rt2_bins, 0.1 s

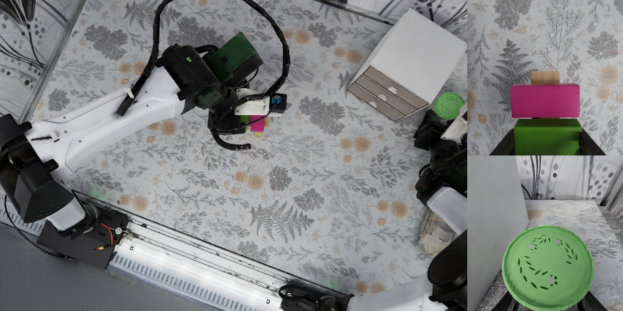R 529 -426 34, 91 4 -41, 4 -100 -2, 52. L 338 32 125, 9 -33 -94, -96 -26 0, 60. Camera 159 -21 768, 14 6 -99, 35 -94 0

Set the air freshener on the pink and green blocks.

0 128 128 128 128 128 128 151 128 128 128 128 128 128 126
